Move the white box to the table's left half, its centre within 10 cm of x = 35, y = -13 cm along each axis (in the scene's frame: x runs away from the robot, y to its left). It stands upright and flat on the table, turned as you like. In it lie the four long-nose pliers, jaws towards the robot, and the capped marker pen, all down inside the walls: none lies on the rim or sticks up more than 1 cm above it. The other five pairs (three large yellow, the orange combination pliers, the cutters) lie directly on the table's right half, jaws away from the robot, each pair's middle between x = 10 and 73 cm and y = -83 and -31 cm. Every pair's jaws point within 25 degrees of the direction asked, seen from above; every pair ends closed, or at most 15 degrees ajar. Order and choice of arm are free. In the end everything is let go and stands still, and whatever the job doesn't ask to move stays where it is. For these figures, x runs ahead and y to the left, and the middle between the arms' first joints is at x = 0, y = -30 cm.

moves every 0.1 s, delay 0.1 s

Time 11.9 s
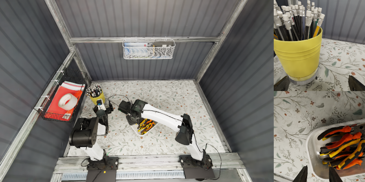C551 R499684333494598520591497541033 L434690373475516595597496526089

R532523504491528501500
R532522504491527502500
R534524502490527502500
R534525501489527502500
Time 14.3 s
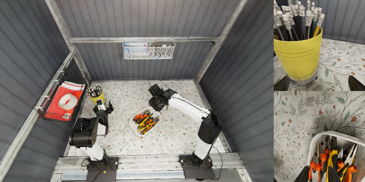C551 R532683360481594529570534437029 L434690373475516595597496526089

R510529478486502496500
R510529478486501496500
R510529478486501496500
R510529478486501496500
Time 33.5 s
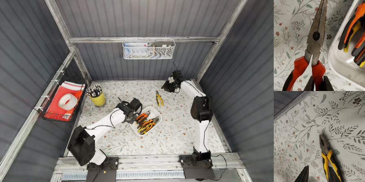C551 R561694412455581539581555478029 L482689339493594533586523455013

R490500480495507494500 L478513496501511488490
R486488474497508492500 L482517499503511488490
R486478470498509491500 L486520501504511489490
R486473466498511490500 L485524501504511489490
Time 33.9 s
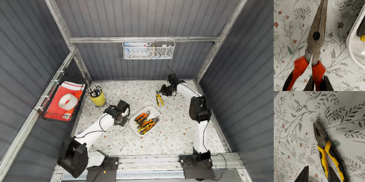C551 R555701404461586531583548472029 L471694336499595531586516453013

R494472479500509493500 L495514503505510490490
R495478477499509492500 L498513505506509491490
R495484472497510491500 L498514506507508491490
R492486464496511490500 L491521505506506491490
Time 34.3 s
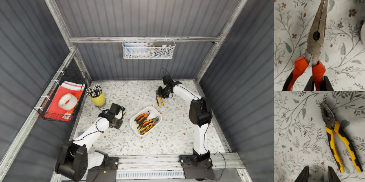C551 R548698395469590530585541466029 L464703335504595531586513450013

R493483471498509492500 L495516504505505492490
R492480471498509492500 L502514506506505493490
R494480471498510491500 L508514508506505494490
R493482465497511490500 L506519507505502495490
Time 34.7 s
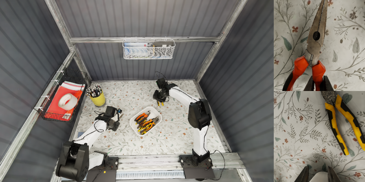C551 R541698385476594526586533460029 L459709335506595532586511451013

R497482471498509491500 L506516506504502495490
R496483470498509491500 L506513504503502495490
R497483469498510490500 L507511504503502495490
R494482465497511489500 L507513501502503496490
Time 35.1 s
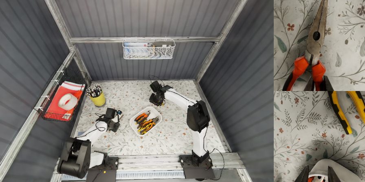C551 R535698375485596521586524455029 L459714335506595532587511452013

R497480473499509491500 L508511499501503496490
R495477474500509492500 L507507499501503496490
R495477475500509491500 L507503500501503496490
R491477470500510490500 L507503499501503496490
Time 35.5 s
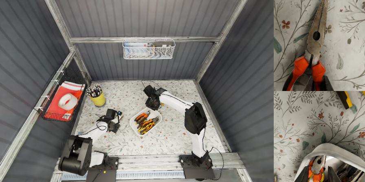C551 R529698365492598517586515451029 L459716334505595531587511452013

R494480477501508491500 L507503498500503496490
R493486475499507491500 L507503499501503496515
R494491475498508489500 L507503499501503496515
R490493472498508488500 L507503498501503496513
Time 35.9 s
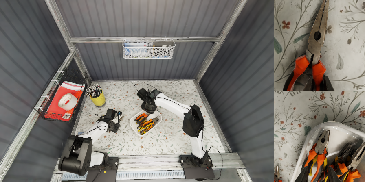C551 R522694356496599516585512449029 L459716334505595531587511452020

R494494477499506489500 L507503497500503496500
R493493474499505489500 L506503496499503496500
R494492476499506489500 L505502496499502497500
R496491482500506490500 L503501498
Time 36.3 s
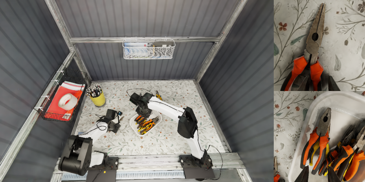C551 R513694347503599513584505446029 L460717334509595531586509450026

R504492488500505491500 L500495492498501500500
R513493494501505492500 L497488486496501500500
R517492501502505493500 L496477483496500501500
R516492503502504494500 L496467483496500501500
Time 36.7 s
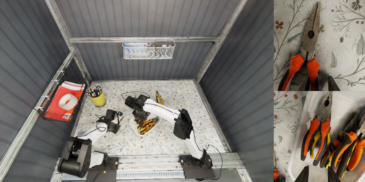C551 R510694343505599512584502445029 L460715332510595530586507449026

R515492504502503494500 L496460485495500501500
R514492504502502494500 L496459486494500501500
R512493504502502495500 L496465484493500502500
R509496503502502497500 L496477484493499502500
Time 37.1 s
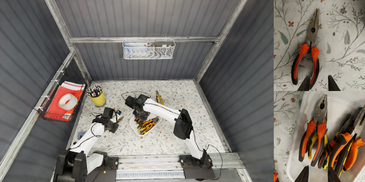C551 R512693343509599513583500444029 L459702329510595529586507449026

R506499502 L497481490496499501500
R503499501 L498483497499499501500
L499480503502499500500
L500480506503499500500
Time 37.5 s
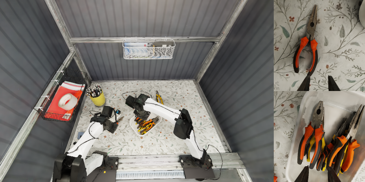C551 R514692344511598514582499443029 L459699327509596526586506449026

L500482506503499500500
L500483506503499500500
L500484506503499500500
L500483506504499500500
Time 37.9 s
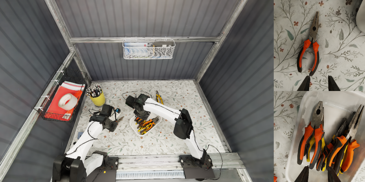C551 R514692344511598514582499443029 L459696329510596528586506449026

L500484506504499500500
L499486504503499500500
L499488503
L499490503
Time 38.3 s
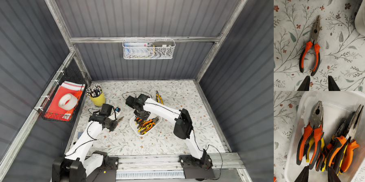C551 R514693343512598513582498443029 L459694330510595530586507449026

L499490503
L499491503
L499491503
L499492502
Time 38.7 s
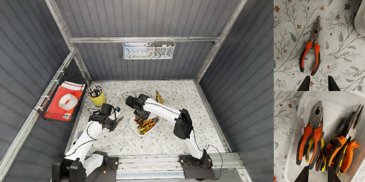C551 R514693343512598513582498443029 L459693330510595530586507449026

L499495501
L499498500
hold
hold
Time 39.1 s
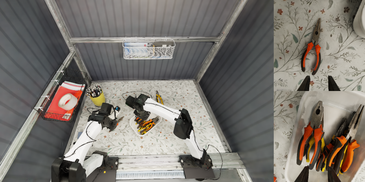C551 R514693344512598514582498443029 L459692330510595531586507449026

hold
hold
hold
hold
hold
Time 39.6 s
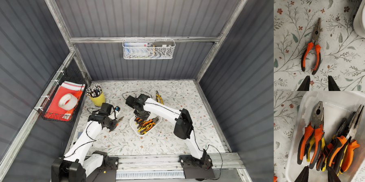C551 R514692344511598514582499443029 L459692330510595531586508449026

hold
R498512506501499502494
R496523511502499504494
R498536513502499503500
R498541514502499503500
R495529511502499503500
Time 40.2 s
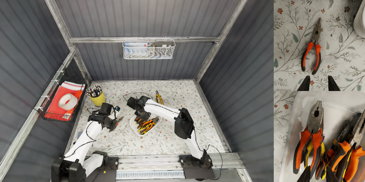C551 R515700345511598513581499442023 L459692330510595531586508450026

R495525509502498503500
R497525507501498502500
R502522502499499499500
R504513500498499498500
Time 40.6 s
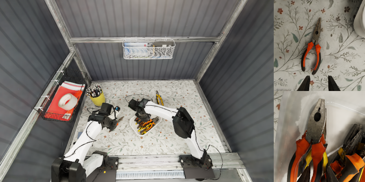C551 R516709346510599514581500442023 L459692330510595531586508450026

R501507501
R500507500
R500507500
R501507500
R500506500
R500505500
R500505500499499498477
R500505500499499498477
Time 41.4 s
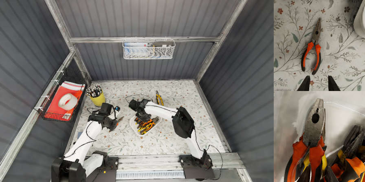C551 R516708347508599514582501442015 L459692330510595531586508450026

R503505499498500497486
R502505499499500497486
R502505499499500497486
R503493499500500498490
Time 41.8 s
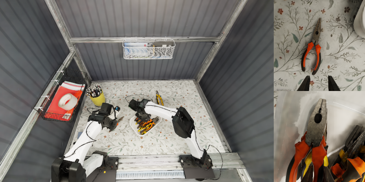C551 R516708347509599514582501443015 L459692330510595531586508450026

R503482499
R502475500506499505490
R498470503513498512490
R495468505519498519490
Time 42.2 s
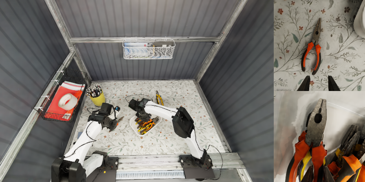C551 R518708345510599513582499443015 L459692330510595531586508450026

R489461510524498524490
R485460515527498526490
R482462518528498526490
R480463519529498527490
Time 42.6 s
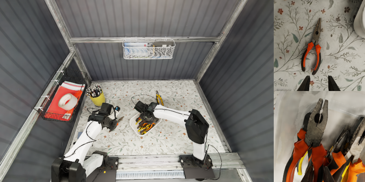C551 R521703343495597525582518445015 L459692330510595531586508450026

R477460520530498528490
R478460518529498527490
R479459517527498525490
R479461517522499520490
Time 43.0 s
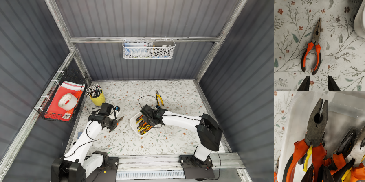C551 R521701343477588542577542453015 L459692330510595531586508450026

R479463517517500516490
R480465516515500513490
R483468513513500511490
R485470511512500510490
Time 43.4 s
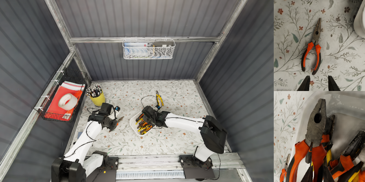C551 R519699345473584546575549455015 L459692330510595531586508450026

R487471510511500510490
R488474510510500509490
R490480509508500507490
R492488507505501505490
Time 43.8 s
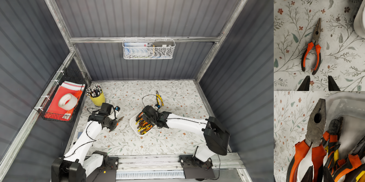C551 R517694346468580552572555459015 L459692330510595531586508450026

R495496503502500503490
R497499501
hold
hold
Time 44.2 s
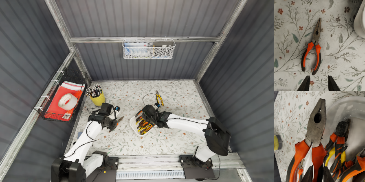C551 R516692348466576555570559461015 L459692330510595531586508450026

hold
hold
R510503504499493496490
R520504508498486492490
R531504513497482490490
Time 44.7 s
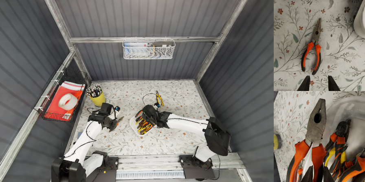C551 R517693348465577553574557464015 L459692330510595531586508450026

R539502517497482490490
R538502515497481490490
R536503512496480490490
R535504511495479491490
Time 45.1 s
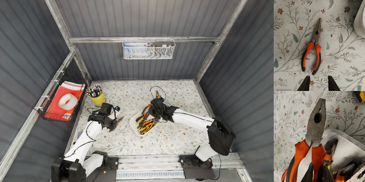C551 R529692356467580549581551472015 L459692330510595531586508450026

R535502512495480491490
R533498515496480493490
R530495517497480494490
R529496519497480495490
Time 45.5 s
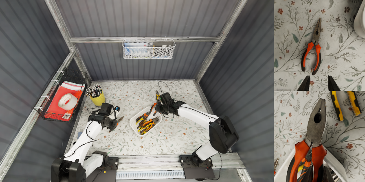C551 R543694362469585542589542482015 L459692330510595531586508450026

R530503519496480495490
R530510517495480495490
R530513516494481495490
R517509508495484497490
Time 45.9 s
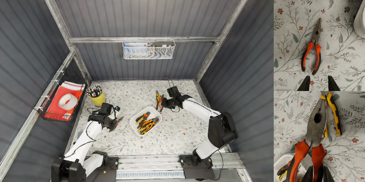C551 R556693371470587538594535494015 L459692330510595531586508450026

R516509509495485498490
R518511511495484499490
R523514517495484499490
R520513512495488500490
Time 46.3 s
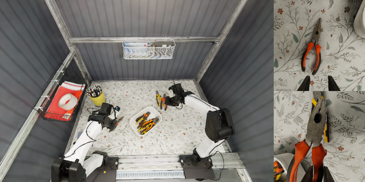C551 R565697377471590533596528506015 L459692330510595531586508450026

R519515509494487500490
R518516509494486501490
R522519514494484501490
R517516509494488502490
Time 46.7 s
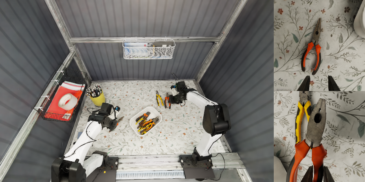C551 R573701382473591530596524514015 L459692330510595531586508450026

R517518508494489502490
R515520508494489502490
R517523512495489503490
R513531511495493504490
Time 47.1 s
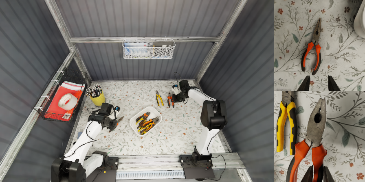C551 R582707389475593527595519523015 L459692330510595531586508450026

R509536508496498505490
R499533502496499506490
R494529498496499507490
R493522493495499507490
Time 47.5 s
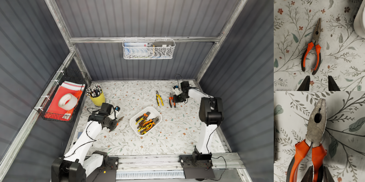C551 R586714392476593526596518523015 L459692330510595531586508450026

R492518489493499507490
R491515489493499507515
R492513489493498507515
R492513489493499507513
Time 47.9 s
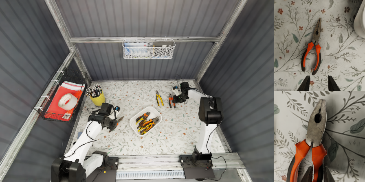C551 R586716392475593528595518524028 L459692330510595531586508450026

R492514486492499506500
R493515485491499506500
R494515485491499505500
R499505481490499504500
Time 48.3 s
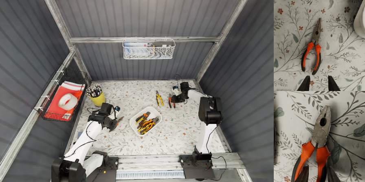C551 R585717392472592526594522524029 L459692330510595531586508450026

R504491478491499503500
R506471476490500501500
R508452476491500500500
R501434480495506498500
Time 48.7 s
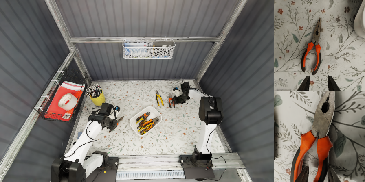C551 R585716387469593518594527522029 L459692330510595531586508450026

R493420485499510496500
R479435484501516495500
R468457482499519493500
R465478479497520493500
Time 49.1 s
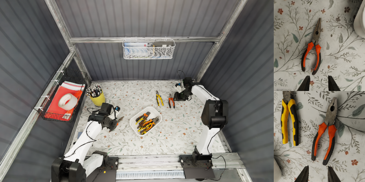C551 R582697384472594520596526514029 L459692330510595531586508450026

R468492476495520493500
R474495475496521492500
R475491475497521492500
R483487483500517493500
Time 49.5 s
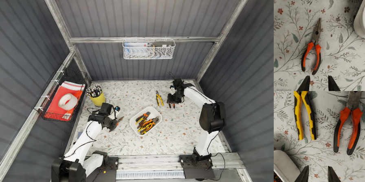C551 R568697376479597516598521499029 L459692330510595531586508450026

R482486484501516494500
R480488481501517493500
R475489477500518492500
R480488481501514493500
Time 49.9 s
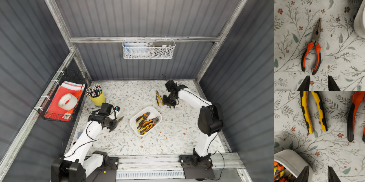C551 R556696369486598515598516486029 L459692330510595531586508450026

R482488482501515493500
R482486483502517493500
R477486481502519492500
R480485486503515494500
